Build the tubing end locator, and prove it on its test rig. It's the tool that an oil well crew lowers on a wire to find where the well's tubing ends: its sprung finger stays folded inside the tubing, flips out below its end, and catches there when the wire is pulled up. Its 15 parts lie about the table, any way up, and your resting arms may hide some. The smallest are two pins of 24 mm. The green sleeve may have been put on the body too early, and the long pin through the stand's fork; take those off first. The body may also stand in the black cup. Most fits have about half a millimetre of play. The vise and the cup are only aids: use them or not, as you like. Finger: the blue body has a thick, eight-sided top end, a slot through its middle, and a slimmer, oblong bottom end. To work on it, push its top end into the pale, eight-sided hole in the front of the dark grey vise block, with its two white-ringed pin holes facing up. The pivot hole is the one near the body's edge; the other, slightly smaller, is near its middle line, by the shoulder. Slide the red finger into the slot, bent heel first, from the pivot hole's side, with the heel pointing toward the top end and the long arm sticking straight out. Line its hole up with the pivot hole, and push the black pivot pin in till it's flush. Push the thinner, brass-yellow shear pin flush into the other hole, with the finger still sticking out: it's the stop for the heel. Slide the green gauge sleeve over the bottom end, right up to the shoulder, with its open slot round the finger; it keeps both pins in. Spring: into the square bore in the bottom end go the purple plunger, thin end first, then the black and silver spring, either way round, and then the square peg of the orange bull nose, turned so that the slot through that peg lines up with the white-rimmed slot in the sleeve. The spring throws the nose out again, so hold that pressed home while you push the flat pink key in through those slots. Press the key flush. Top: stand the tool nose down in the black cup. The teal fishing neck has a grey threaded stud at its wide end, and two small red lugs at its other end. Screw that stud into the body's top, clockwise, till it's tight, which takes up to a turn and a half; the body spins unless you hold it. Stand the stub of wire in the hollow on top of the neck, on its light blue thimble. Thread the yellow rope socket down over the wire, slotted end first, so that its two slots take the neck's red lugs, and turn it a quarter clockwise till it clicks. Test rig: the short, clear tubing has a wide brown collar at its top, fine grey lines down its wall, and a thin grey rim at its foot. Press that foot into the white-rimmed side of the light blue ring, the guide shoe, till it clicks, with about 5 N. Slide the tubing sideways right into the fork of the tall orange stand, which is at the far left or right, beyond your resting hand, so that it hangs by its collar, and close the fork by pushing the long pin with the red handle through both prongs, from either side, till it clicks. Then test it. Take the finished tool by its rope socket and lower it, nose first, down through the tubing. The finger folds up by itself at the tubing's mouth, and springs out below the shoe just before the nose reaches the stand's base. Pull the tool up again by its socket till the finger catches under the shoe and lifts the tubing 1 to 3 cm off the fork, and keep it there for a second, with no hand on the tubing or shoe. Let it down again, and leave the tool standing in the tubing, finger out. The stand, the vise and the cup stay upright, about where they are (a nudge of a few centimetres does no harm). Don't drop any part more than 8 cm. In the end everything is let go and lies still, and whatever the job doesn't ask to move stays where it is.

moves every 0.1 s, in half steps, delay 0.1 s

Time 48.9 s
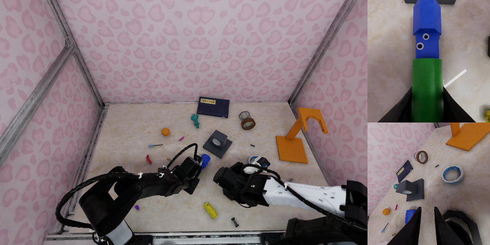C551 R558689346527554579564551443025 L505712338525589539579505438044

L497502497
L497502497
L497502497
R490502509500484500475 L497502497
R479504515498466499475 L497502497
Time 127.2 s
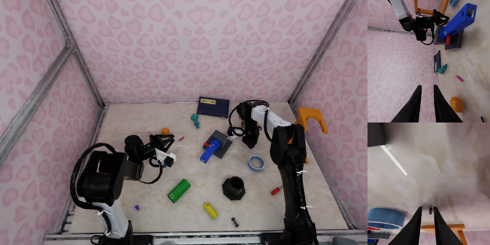C551 R588718385523597491539499592023 L484680376579506561497600493024

R500504511
R500504511
R500504511
R500504511
R500504511
R501504509
R501504507
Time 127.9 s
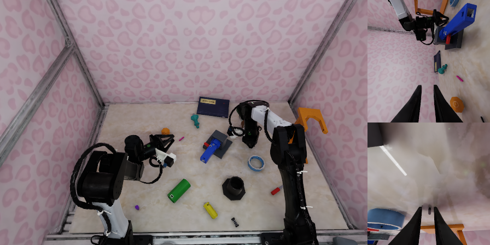C551 R588719385523597493539498592023 L484680376579506561497600493024

R500504504
R501504503
hold
hold
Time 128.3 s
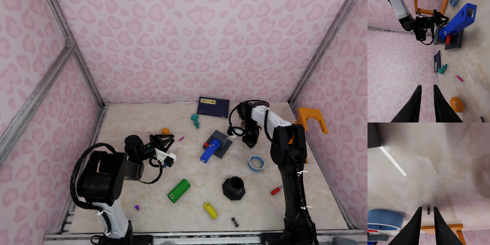C551 R588719386523597493539497592023 L484680376579506561497600493024

hold
hold
R500502500500500500477
R500502500500500500477
R501502498498500499492
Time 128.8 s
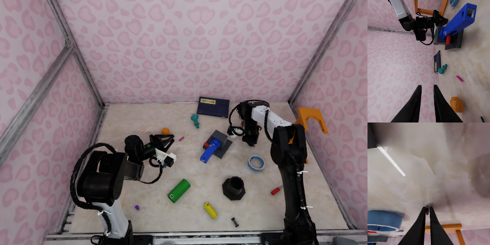C551 R589719387523597495539496592006 L484680376579506561497600493024

R500502496
R500502496
R500502496
R500502496
R500502496
R500502496
R500502496
R500502496
R500502496
R500502496
R500502496
R500502496
R500502496
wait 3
R500476496499500502497 L522508515487500488500
R498452495 L544514531477498478500
R487430495506500511497 L561522546466496467500
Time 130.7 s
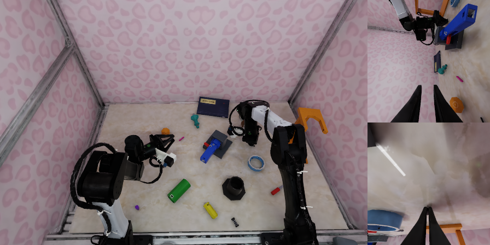C551 R589718386523597494539497592004 L485680376579506561499600491024

R476416497514502519497 L566526555461494463500
R459408490521502532497 L541514543473494472500
R446394489531504541497 L517500528484492481500
R438392494541504549497 L502492516494494489500
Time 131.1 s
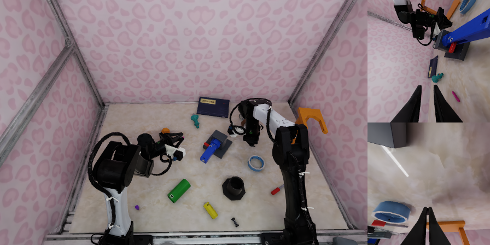C551 R586713382517598492540500592004 L495686382580505560512596475024

R431402504545506553497 L499494513497496492500
R427416509547506556497 L501498509
R423424514548506558497 L501498509
R422426516548506558497 L501502507
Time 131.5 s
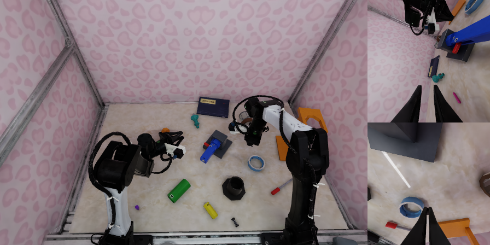C551 R579704377496600504542498591004 L494685383579504562516595473024

R421422520549508561497 L502504505
R420418522552508562497 L501504503
R418414521552508562497
R418412521554506563497
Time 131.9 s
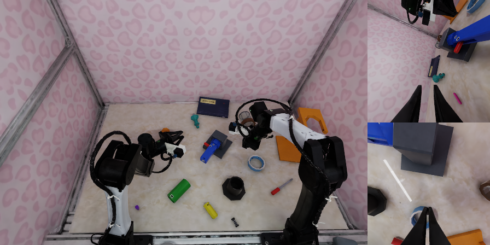C551 R570701373475595516546497589004 L494685384578503562517595473024

R419408525554506563497
R419406525554506563497
R417402524556506564497
R419400523555504561497
